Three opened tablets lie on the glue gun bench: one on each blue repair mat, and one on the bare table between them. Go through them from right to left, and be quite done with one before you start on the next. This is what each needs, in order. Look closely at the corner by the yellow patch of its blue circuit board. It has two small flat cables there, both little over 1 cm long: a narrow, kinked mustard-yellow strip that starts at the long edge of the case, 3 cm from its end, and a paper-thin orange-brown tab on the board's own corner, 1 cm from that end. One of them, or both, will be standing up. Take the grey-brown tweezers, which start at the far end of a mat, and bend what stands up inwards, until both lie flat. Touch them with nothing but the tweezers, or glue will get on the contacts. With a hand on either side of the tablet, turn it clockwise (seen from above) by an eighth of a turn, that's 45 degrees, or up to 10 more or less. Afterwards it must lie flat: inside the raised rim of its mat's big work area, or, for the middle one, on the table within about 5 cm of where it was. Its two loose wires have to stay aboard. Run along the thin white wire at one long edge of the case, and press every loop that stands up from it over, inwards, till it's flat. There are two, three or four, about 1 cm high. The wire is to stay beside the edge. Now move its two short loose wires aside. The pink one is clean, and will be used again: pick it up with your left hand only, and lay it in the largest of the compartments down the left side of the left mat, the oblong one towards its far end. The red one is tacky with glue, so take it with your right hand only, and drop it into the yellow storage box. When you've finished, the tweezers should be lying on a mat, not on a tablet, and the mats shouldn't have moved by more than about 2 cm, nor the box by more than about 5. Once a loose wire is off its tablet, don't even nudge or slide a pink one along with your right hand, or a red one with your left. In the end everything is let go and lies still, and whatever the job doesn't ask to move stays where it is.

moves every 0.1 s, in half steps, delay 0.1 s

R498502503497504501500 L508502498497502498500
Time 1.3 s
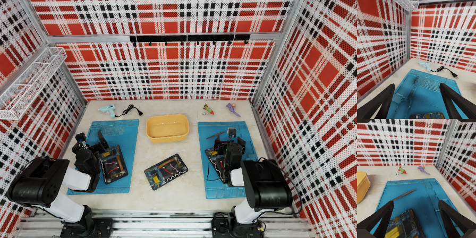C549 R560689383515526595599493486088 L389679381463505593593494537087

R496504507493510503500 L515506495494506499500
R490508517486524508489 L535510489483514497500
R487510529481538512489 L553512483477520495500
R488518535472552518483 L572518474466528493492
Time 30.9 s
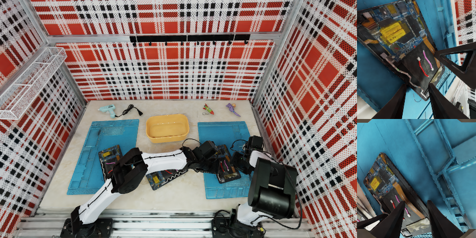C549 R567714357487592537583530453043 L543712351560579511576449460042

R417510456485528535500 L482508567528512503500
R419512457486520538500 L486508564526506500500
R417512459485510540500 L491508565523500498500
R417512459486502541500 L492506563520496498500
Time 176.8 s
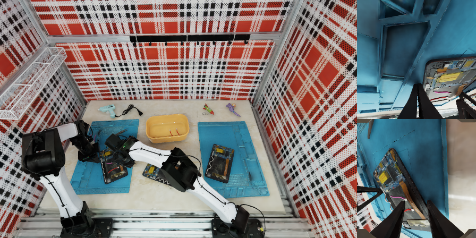C549 R423714364461589523589543486043 L390716365517597486591489539000

R475500456489512507500 L522516560516514493500
R474500454488512509500 L526516565519514493500
R476500455486512508500 L526516568519514493500
R474500454486512508500 L531516568520514491500
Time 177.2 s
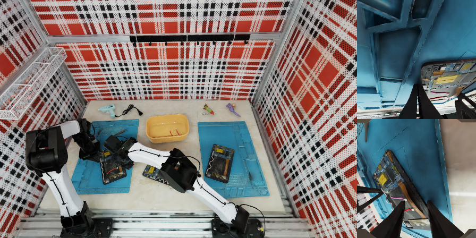C549 R423714362462589524587544477043 L391716366516597480593492535000

R470500449485512509500 L535516573522516490500
R469498448485510509500 L538516575523516489500
R467498447485510512500 L541516575523516489500
R464496445485510512500 L544516574523514486500
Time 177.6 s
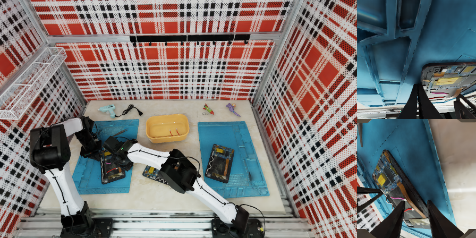C549 R423714361463590524584543467043 L391716368513597477595495530000

R462496444485510512500 L548516572523514486500
R461496441484508514500 L548516567521512485500
R459496437484508514500 L552516565519512484500
R458496439484504514500 L550516559519510484500
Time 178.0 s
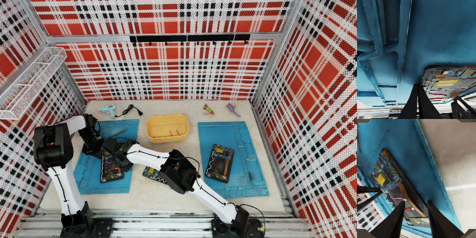C549 R423714360464590525580543459043 L392716371510597476597496526000

R457496436487500513500 L553516556519508481500
R458496439487496513500 L549516549519506481500
R459496442490492513500 L546516543517504480500
R459496442490490513500 L546516540517504480500
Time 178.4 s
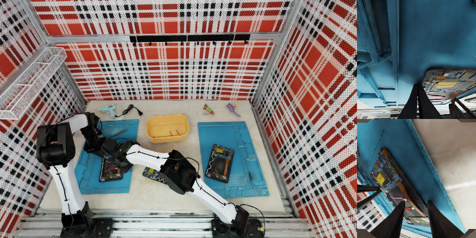C549 R423714360465590525578543454043 L393716373509597477597497523000

R459496442490490513500 L546516540517504480500
R459496442490490513500 L546516540517504480500
R459496442490490513500 L546516540517504480500
R459496442490490513500 L546516540517504480500
R459496442490490513500 L546516540517504480500
R457496440490488513500 L548516541517502480500
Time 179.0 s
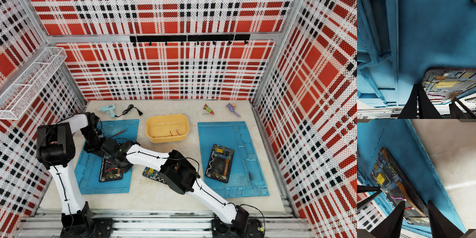C549 R423714360465590525577543454043 L393716373509597477597497522000

R455496439490488513500 L549516542517502480500
R453496436490486513500 L553516544517502480500
R450496432490486513500 L554516545516502482500
R447494430490486513500 L558516547516502482500
R446494431493486512500 L560516544514502481500
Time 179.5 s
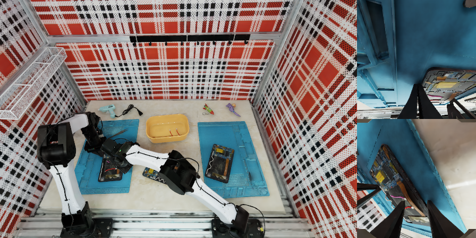C549 R422714358464590524578543454043 L394716374508597478598497521000

R450494441493486512500 L559514541513500480500
R457494455495490511500 L558514536510500480500
R463494465496492510500 L556514532509498482500
R463494468498492511500 L556514527506498483500
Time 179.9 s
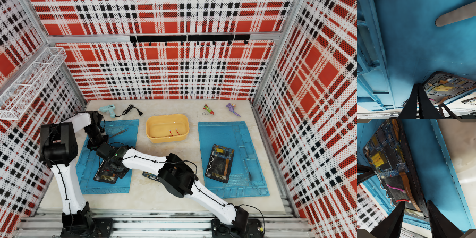C549 R418714352462590520579543456043 L396716377508598480598496520000

R463494468499492509500 L555514525506498483500
R463492468499492509500 L553514521503500483500
R464492471499494509500 L551514517503500483500
R468492476499494509500 L547514515502500482500
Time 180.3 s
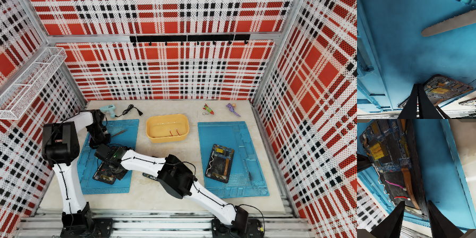C549 R417714349462591518580542458043 L398716380508598481598495520000

R474494482501496510500 L543514510502498482500
R476492485501496510500 L541514509502498482500
R478494486502498508500 L541514506502498482500
R478494486502498508500 L541514506502500482500
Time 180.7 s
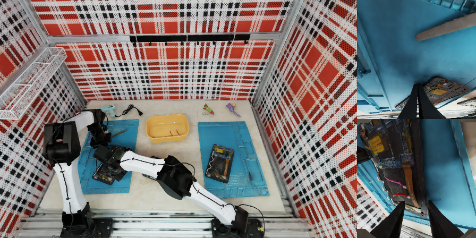C549 R416714348461591517580542458043 L399716380509598481598495520000

R479494489502498508500 L539512505502500482500
R482494491500498507500 L539514505501500484500
R489494498 L539514505501500484500
R498496503 L537512504501500484500
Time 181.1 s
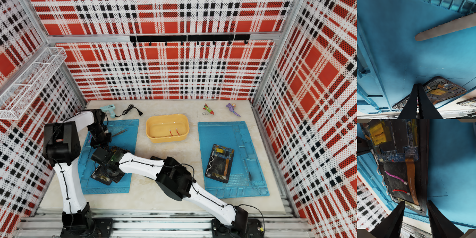C549 R412713346457589516579546459043 L399716381509598482598495521000

R505500508 L537514504501500484500
R505500508 L536512503501500484500
R505500508 L536512503501500484500
R505500508 L536512503501500484500
R505500508 L536512503501500484500
R506500506 L536512503501500484500
R504500505 L536512503501500484500
L536512503501500484500
R502500501 L533512504501500484500
R503498499 L528512503501500484500
L518512504501500484500
R504498498 L510512504501500484500
R507496497 L502510504501500484500
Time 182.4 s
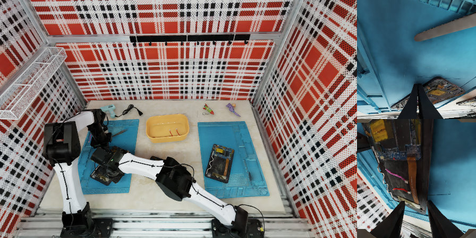C549 R412713346457589516579546459043 L399716381510598482598494521000

R508496498 L495508504501500487500
R512492496 L491504506502500489500
R516484493 L486500508502500492500
R517470492502500501500 L485488509505500496500
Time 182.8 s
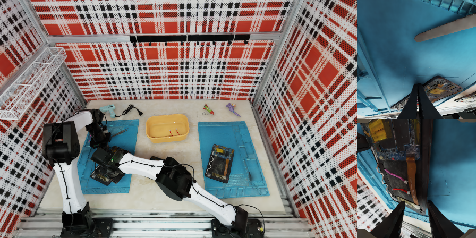C549 R412714346456588516579546459043 L399716381515597481597489521000

R520456491503500502500 L482476510508502498500
R521434492504500505500 L482454510516502501500
R519412495506498509500 L479434511521500501500
R520400498512482503500 L480424506524500503500
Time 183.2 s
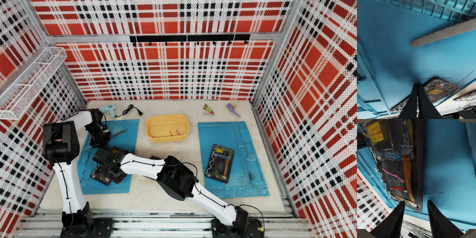C549 R415712344456588516579546459043 L400715383517597485597486520000

R527398498519468495500 L479422499526500504500
R545418492529442480494 L477434491523498505500
R564434488534424467494 L479450489518498504500
R576446488544412463492 L477460488516502505500
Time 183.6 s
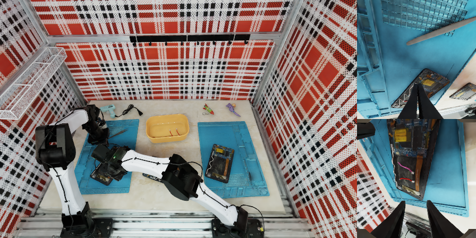C549 R418703344457589516587546481038 L400707384517598496597484517000

R579452490551406463495 L477462488516508505500
R582458489557404469493 L477464484514530508500
R579464490562402475495 L479466477512550512500
R571468495566400484493 L480470471509574515514
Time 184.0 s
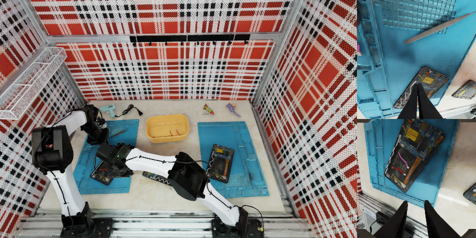C549 R430701342464592518591529531030 L400706384517599500598483506000

R557464500569400495500 L479474461508592521505
R543466506570402508494 L479474454507602523500
R535470508569404517500 L480474452506608525500
R519470512558422520500 L477472453509610524505
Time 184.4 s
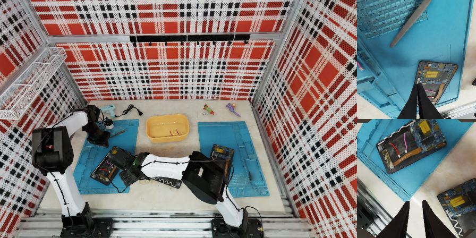C549 R441702340460588523570514570023 L401706381512599498594489467000

R500468512546436521500 L476472455511610523505
R480460509532458520500 L477474458512610522505
R480460502520472517500 L477474465518610520505
R485460498512484512500 L476480471519608519506
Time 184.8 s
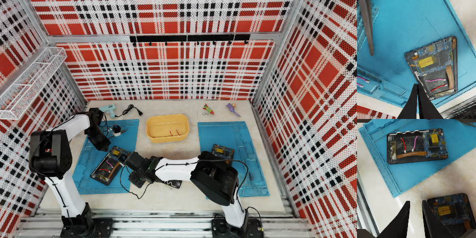C549 R444703342448581527547501588022 L402706375503600499559497419000

R490464496506490509500 L477486472520604517506
R497470493505492508500 L478492479519596514505
R499470494503494507500 L481500481518590513500
R499474494503496507500 L481500488516570512500
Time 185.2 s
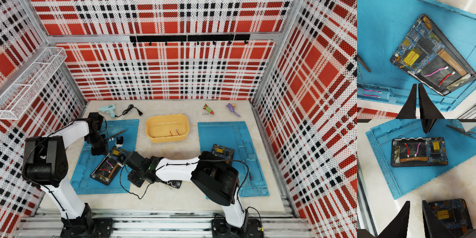C549 R443701342445579527544500590022 L402707371501600505520505402003

R499486497 L482500491514554511500
R502502497 L482492496513534510500
R504510498 L482484496509518508500
R504508498 L482480496507508507500
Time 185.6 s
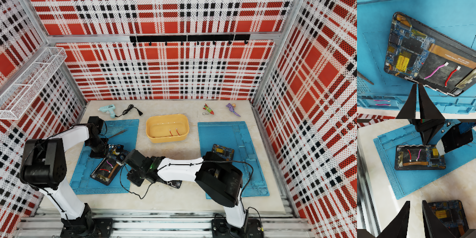C549 R442698342442577527543500590022 L402710370502600509494509401003

R501504498 L481478493505504508500
R501504498 L480480490503502507500
R500504500 L481480488503500507500
R502504501 L484484488501500506500
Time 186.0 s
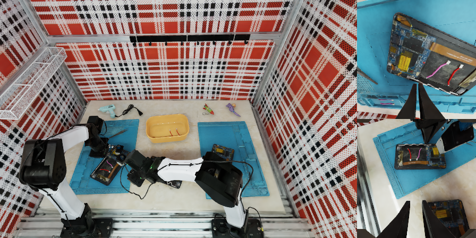C549 R443698342443577527543500591022 L401709371501599512490512401003

R502504501 L487492487
R502504501 L490500489
R500504500 L494504491
R500504500 L497502493
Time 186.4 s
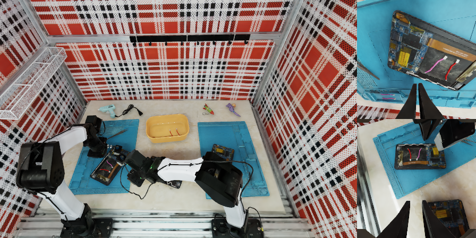C549 R443698342443577527543500591022 L400707370499599512490512401003

R500504500
hold
R502504501
R502504501
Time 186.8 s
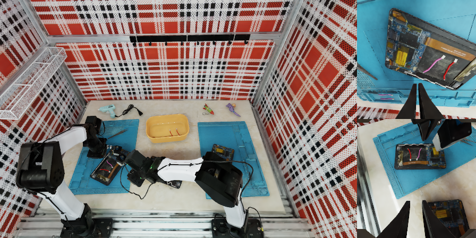C549 R443698342443577527543500591022 L400708369499599511490511401003

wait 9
L498506499
L498510496497498501500
L496522491493498500500
L496530491491498499500
L497540489487498499500
L501546491484500499500
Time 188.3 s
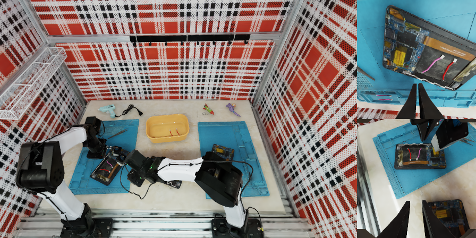C549 R443698342443577527543500591022 L399709368499599510491510401003

L504548493484500499500
L506542499487500499500
L505532503491500499500
L505524508
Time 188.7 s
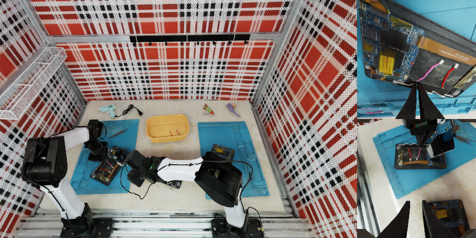C549 R443698342443577527543500591022 L399715366499600502491502400003

L504502509502500501500
L504486509507500500500
L496474500512500500500
L489462491516500501500
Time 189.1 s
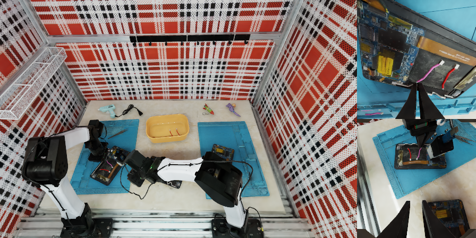C549 R443698342443577527543500591022 L399714366499600503491503400003

L482474475511500502500
L476494466
L484518473496502500500
L493530484491504499500
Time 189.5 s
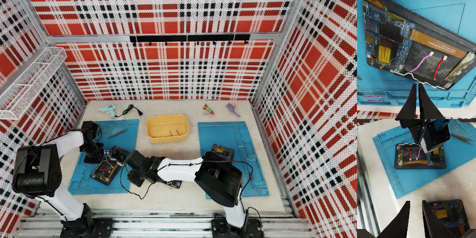C549 R443698342443577527543500591022 L396711361499600507493507400003

L502530501491504499500
L506538501488504500500
L506536501489504498500
L506528506491504499500
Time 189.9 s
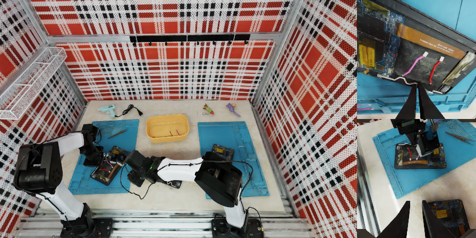C549 R443698342443577527543500591022 L395715360499600502493502400003

L502508508500502500500
L502494508504502500500
L497478501511502502500
L493464493516502501500
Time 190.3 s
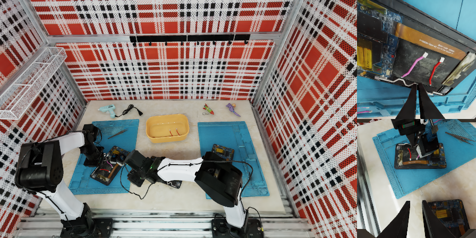C549 R443698342443577527543500591022 L395715360499600502493502400003

L485472474513504501500
L477488465506504501500
L484514469496504500500
L495526481491504499500
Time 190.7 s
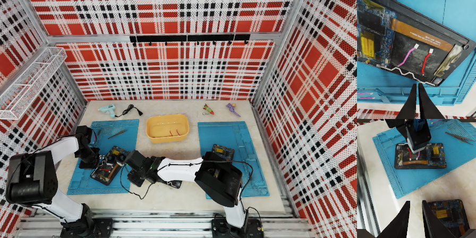C549 R443698342443577527543500591022 L392711355498600508493507400003

L501532494489504498500
L505538496488504497500
L507540497488504497500
L507532500489504498500
